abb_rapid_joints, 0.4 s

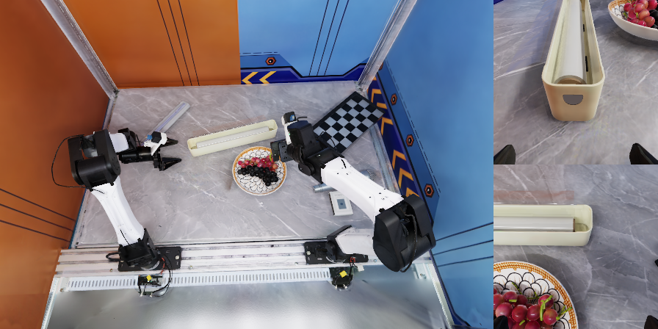R joints 26 76 48 -16 8 8, 344 -162 152, 71 18 -68, 25 -97 1, 94. L joints 16 129 75 -40 72 95, 397 252 36, 24 -92 -30, -97 -25 -1, 84. Camera -130 -19 900, 47 0 -88, -3 -100 -1
T_ROB_R: MoveAbsJ [26.4,75.9,48.0,-16.1,8.4,8.0], vmax, fine, tool0;
T_ROB_R: g_MoveTo 93.8;
T_ROB_L: MoveAbsJ [15.8,129.4,74.6,-40.2,72.4,95.5], vmax, fine, tool0;
T_ROB_L: g_MoveTo 83.9;

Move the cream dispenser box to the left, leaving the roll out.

T_ROB_R: g_MoveTo 95.0;
T_ROB_L: MoveAbsJ [9.3,128.0,69.7,-20.3,71.9,77.6], vmax, fine, tool0;
T_ROB_L: g_MoveTo 80.6;
